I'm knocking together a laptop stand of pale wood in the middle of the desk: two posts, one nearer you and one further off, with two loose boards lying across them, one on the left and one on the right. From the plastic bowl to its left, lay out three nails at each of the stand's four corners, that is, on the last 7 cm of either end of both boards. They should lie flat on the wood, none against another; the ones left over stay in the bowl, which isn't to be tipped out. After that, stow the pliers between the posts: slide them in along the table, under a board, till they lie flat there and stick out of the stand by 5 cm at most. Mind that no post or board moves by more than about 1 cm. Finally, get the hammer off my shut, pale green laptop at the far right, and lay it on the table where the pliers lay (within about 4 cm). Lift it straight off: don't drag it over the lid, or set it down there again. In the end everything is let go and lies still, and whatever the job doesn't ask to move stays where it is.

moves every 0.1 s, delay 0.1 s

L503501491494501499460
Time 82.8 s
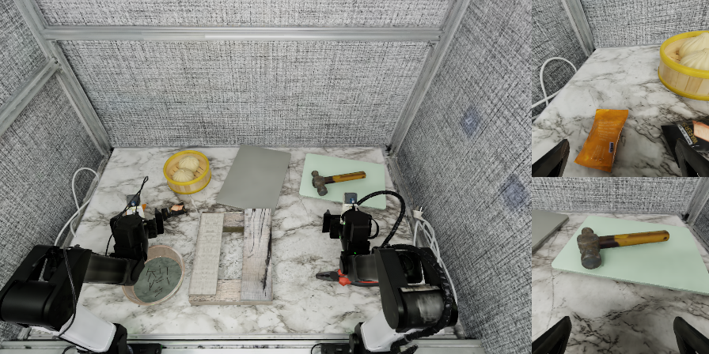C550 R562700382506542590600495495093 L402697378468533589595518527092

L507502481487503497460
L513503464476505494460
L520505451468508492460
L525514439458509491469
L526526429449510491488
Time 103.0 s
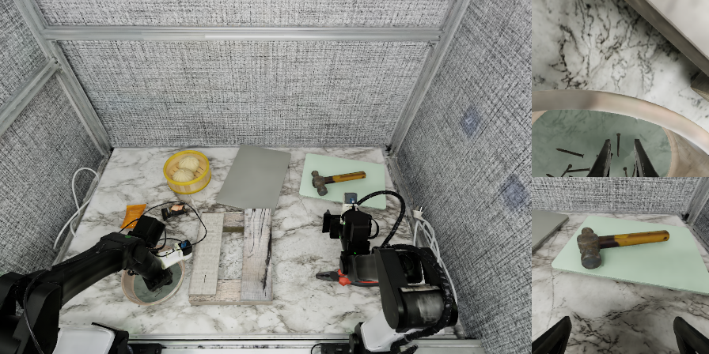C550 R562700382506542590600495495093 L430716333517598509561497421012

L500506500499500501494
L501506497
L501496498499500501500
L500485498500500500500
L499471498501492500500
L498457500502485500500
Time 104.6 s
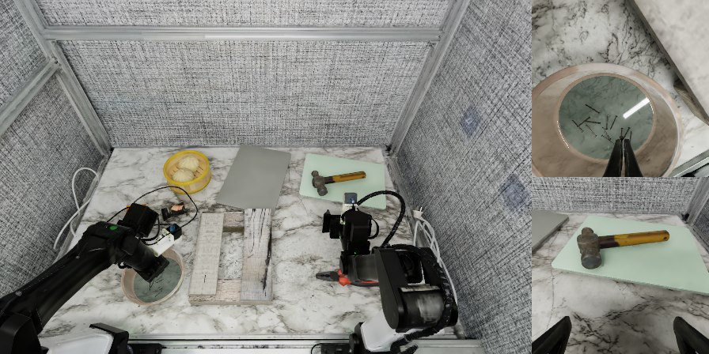C550 R562700382506542590600495495093 L429701333513598514579498439000

L499497501
hold
hold
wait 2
L513499498500493500500
L525498495500486500500
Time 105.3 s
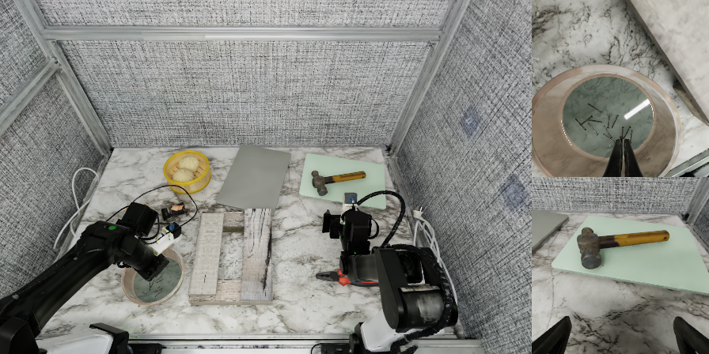C550 R562700382506542590600495495093 L429700333512598515580500439000

L548496490500472500500
L562495487500458499500
L569497486500447499500
L567501487500440500500
L545513493501447499500
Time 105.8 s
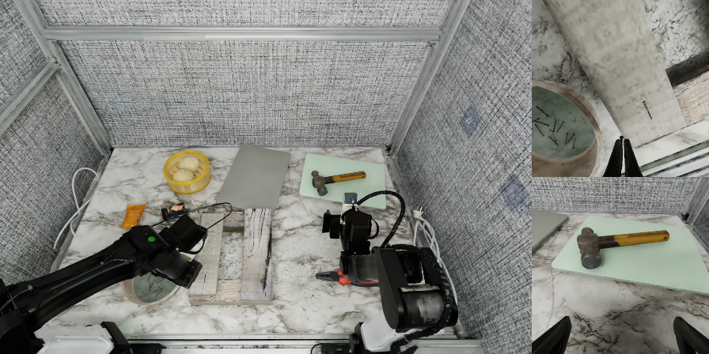C550 R562700382506542590600495495093 L453697327508598517592499461000

L526523498503458498500
L505521502503472499500
L497515505503482500500
L495511504502490501500
L494510502501495502500
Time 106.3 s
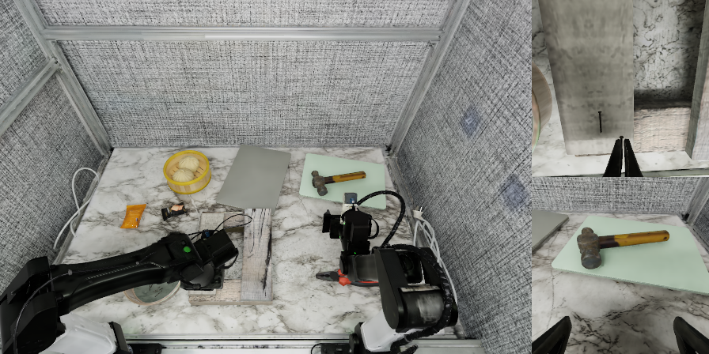C550 R562700382506542590600495495093 L464701326504598522600496500000

L493511501500497504500
L493510500500498504500
L494509500500499504500
L495506500
L498503500
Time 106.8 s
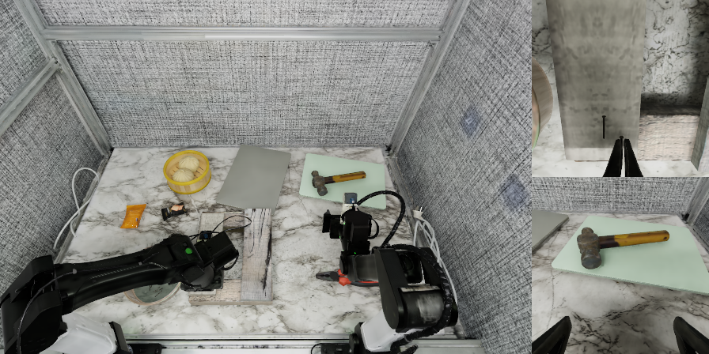C550 R562700382506542590600495495093 L463703326501598522600499503000

hold
hold
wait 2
L500503502498499501500
L501506504498499502500
L501506504498499502500
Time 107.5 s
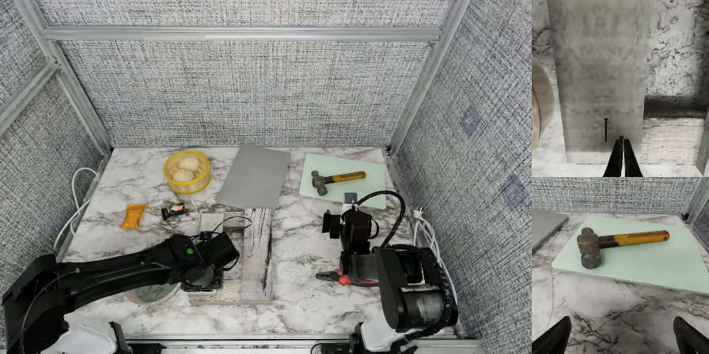C550 R562700382506542590600495495093 L462705326498598521600501503000

L503502504
L504500504499499500514
L504500504500500499511
L504500504500500499508
L506500503
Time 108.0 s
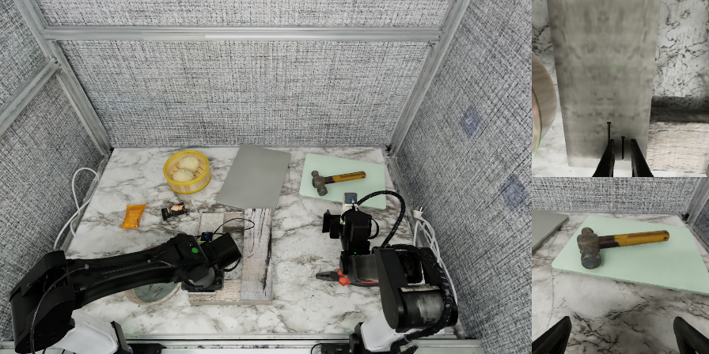C550 R562700382506542590600495495093 L462705326496598521600504503011

L504489503
L503479503
L482474506497502498500
L458473507495503498500
L432481507492504499500
L421488502490506500500
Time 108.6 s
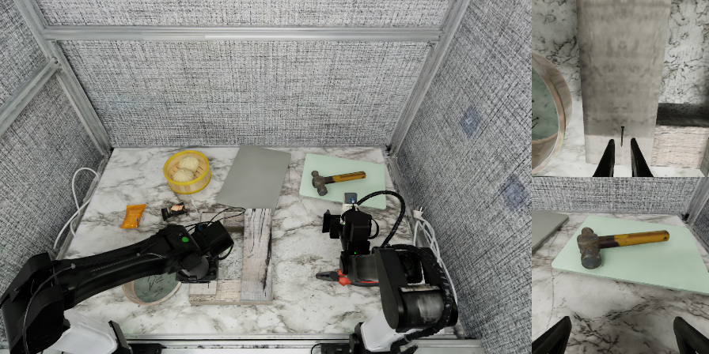C550 R562700382506542590600495495093 L456700331498598520600501505011

L419497498488510501500
L422500497487512500500
L433508496488514499500
L443513497490515497500
L468528494492515497500
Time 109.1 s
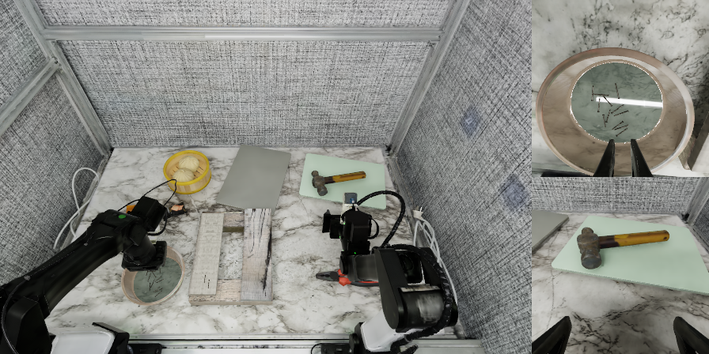C550 R562700382506542590600495495093 L422700334496600508600504508011

L486540496495513496500
L500542498497510496500
L505536504501507496500
L505519509504504496500
L505507510505502496500
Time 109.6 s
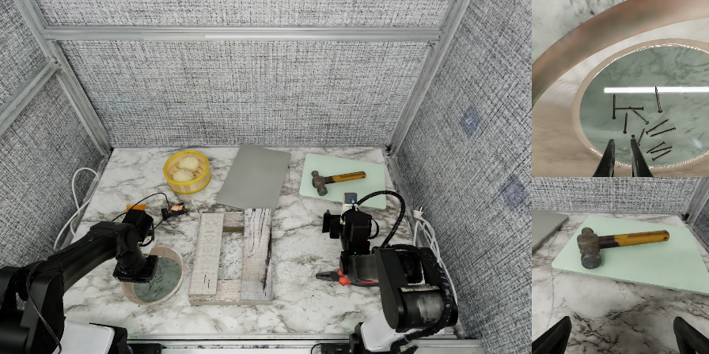C550 R562700382506542590600495495093 L415716331496600498600504497011

L504499508504501496500
L504498504502501496500
L503498501501501496500
L503498500500501497500
L503498500
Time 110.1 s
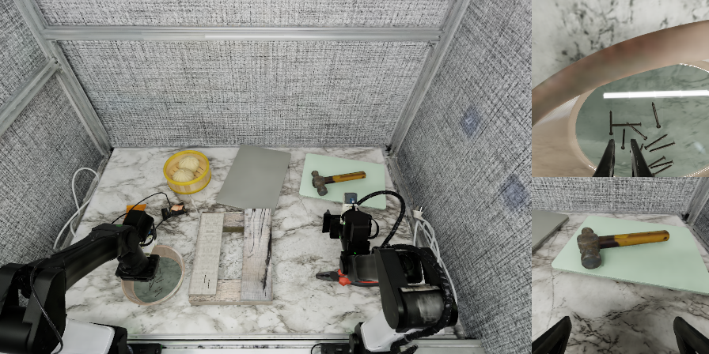C550 R562700382506542590600495495093 L415716332498600501600502496011

L502498500
L502498500
hold
hold
hold
